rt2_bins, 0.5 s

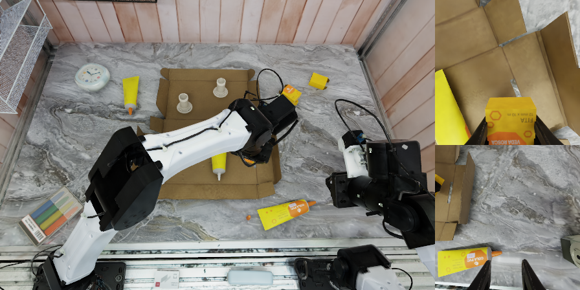R 189 -284 139, 50 4 -87, 9 -100 1, 34. L 306 -107 54, 25 -13 -96, -36 -93 4, 42. Camera -5 8 702, 45 -3 -89, -2 -100 3

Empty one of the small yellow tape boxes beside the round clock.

0 128 128 128 128 128 128 161 142 153 157 133 143 160 143
